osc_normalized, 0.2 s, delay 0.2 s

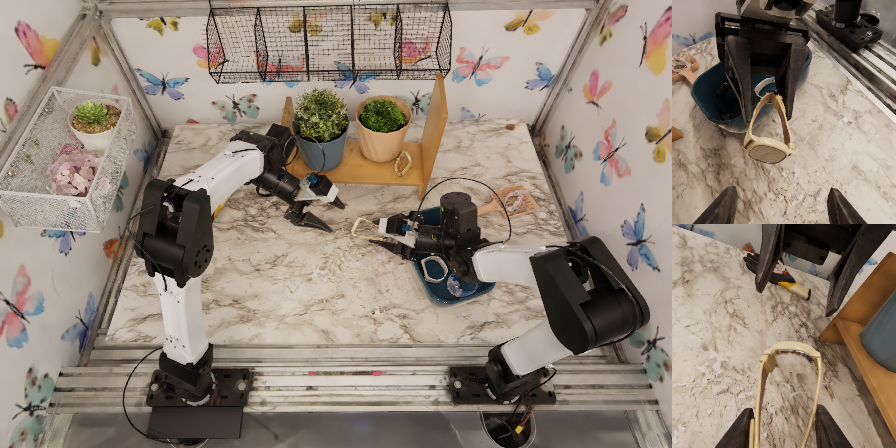R 288 -68 139, 34 89 -31, 89 -20 40, 36. L 310 32 175, -29 -80 -52, -90 42 -15, 55. Camera -178 9 883, 55 2 -83, 0 -100 -2

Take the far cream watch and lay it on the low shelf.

[0.145, -0.012, 0.001, -0.011, 0.047, -0.147, 0.29, 0.000, 0.000, 0.000, 0.000, 0.000, 0.000, -0.27]
